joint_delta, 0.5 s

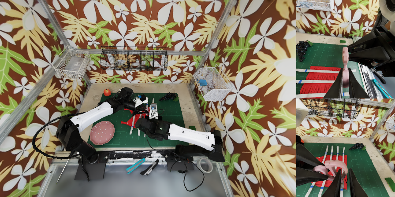R joints 70 68 59 -47 64 48, 229 -119 262, 92 -10 -38, -7 -99 9, 20. L joints -41 93 75 -21 51 20, 238 -72 255, -14 -90 -41, -98 7 19, 9. Camera -119 -60 880, 60 -3 -80, -2 -100 2

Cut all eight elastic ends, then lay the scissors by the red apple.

R495494503518496491499 L500500500500500500491
